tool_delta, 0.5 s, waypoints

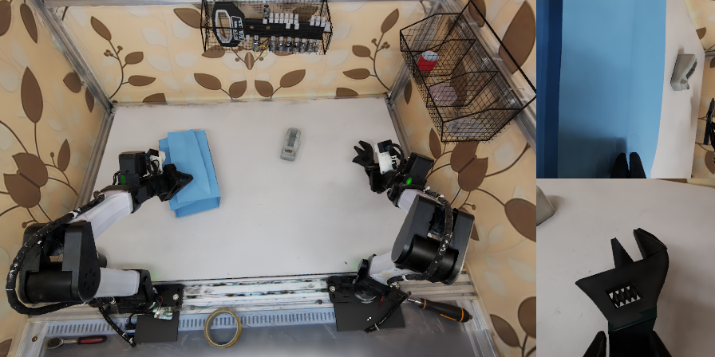R 337 789 505, -23 57 79, 96 -2 29, 27. L -239 775 456, 58 60 55, 60 -77 21, 0. Camera 875, 0 86 51, 100 -1 0

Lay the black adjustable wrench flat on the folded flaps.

R512434499505495497489
